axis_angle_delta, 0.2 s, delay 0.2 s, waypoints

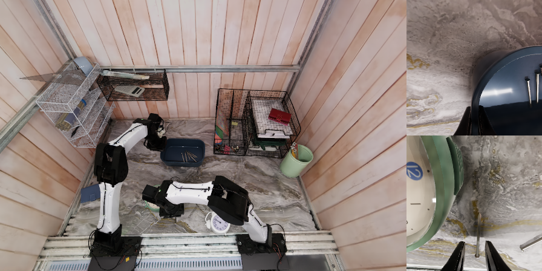R 124 71 24, -1 0 -100, 8 -100 0, 24. L 460 161 55, 11 -19 -98, -7 -98 18, 5. Camera -119 -63 882, 63 -1 -77, -2 -100 -1

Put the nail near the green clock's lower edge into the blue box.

right position: 0.0 -0.4 -2.6; rotation: -0.72 -0.26 0.64 1.5; gripper: 2.4
left position: -0.1 0.1 -0.4; rotation: 0.61 0.61 0.51 1.5; gripper: 0.0
